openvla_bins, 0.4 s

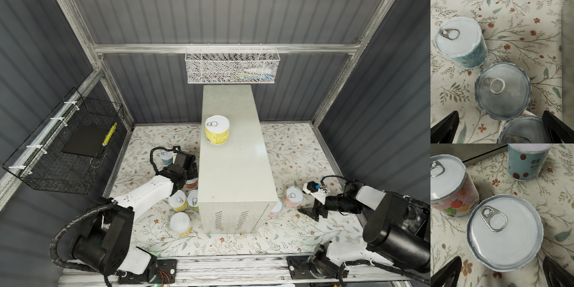R 378 247 762, -66 15 73, 48 -66 57, 90. L -156 121 822, -13 -4 99, 98 -14 13, 91. Camera 794, -1 -63 -77

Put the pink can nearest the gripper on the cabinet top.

112 126 137 127 129 128 254 128 128 128 128 128 128 255
